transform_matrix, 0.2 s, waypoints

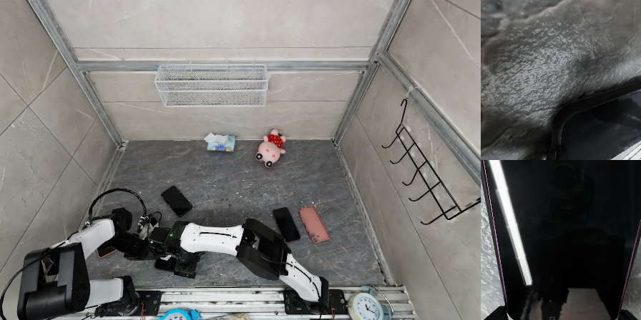R 120 109 25, 0 0 -100, 99 -17 0, 71. L 146 251 18, -8 -50 -86, -13 -86 50, 2. Camera -117 -57 888, 64 -1 -77, -1 -100 0
right matrix: 0.169 0.986 -0.004 0.120 0.986 -0.169 0.000 0.109 -0.001 -0.004 -1.000 0.025; gripper: 0.071
left matrix: 0.989 -0.125 -0.076 0.146 -0.147 -0.855 -0.497 0.251 -0.003 0.503 -0.864 0.018; gripper: 0.002

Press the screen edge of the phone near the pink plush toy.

right matrix: 0.169 0.986 0.008 0.119 0.984 -0.169 -0.048 0.104 -0.046 0.016 -0.999 0.004; gripper: 0.065
left matrix: 0.989 -0.130 -0.076 0.147 -0.151 -0.866 -0.477 0.255 -0.004 0.483 -0.876 0.024; gripper: 0.017
